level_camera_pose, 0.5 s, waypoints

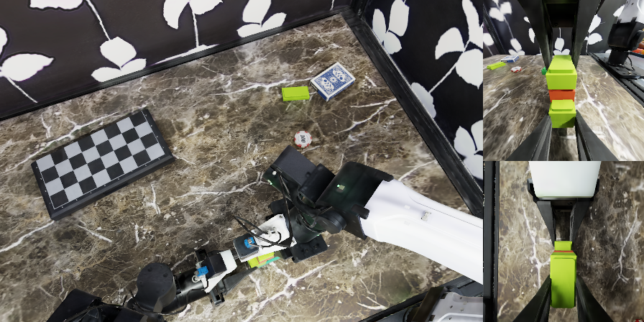R 54 658 114, -38 91 -17, -39 1 92, 31. L 2 716 90, 91 16 39, 40 -2 -92, 31. Camera 759, -1 92 39, 100 1 0
R514664278462591483461501592031 L500679273591516539540498408031

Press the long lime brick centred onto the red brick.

R514665278462591482461502592022 L500679273591516539540499408022
